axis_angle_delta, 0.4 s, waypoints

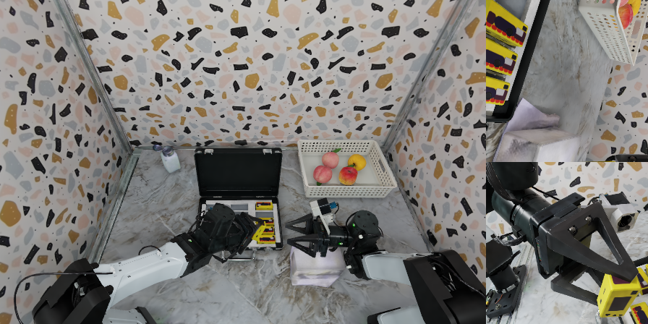R 227 -84 195, 5 100 1, 94 -5 -34, 59. L 264 13 148, 51 -69 -52, 32 -42 85, 60. Camera -126 47 873, 67 0 -74, 1 -100 0

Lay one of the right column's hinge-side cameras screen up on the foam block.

right position: 0.8 2.1 -0.5; rotation: -0.17 0.25 -0.95 1.6; gripper: 6.0
left position: -1.6 -0.4 4.7; rotation: -0.99 0.07 0.08 22.3; gripper: 4.7
